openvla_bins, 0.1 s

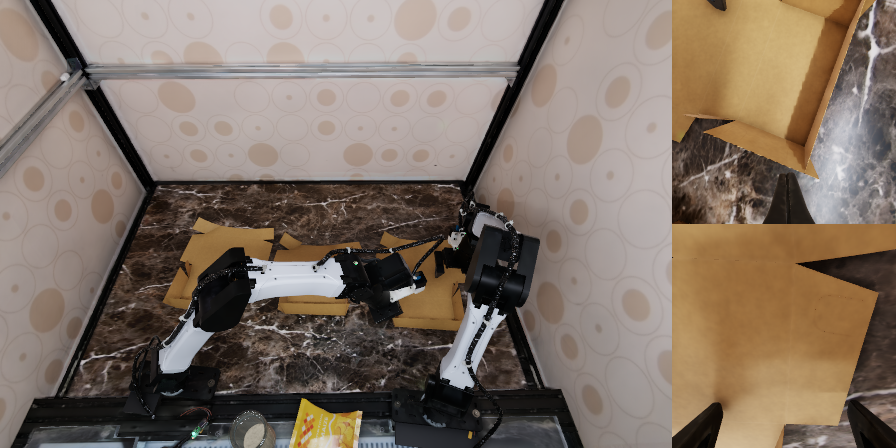R 344 149 1002, -6 64 77, 100 8 2, 93. L 139 211 864, 44 45 78, 29 75 -59, 0. Camera 887, 1 -62 -78

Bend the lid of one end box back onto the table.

126 128 128 127 128 128 227 128 128 128 128 128 128 0
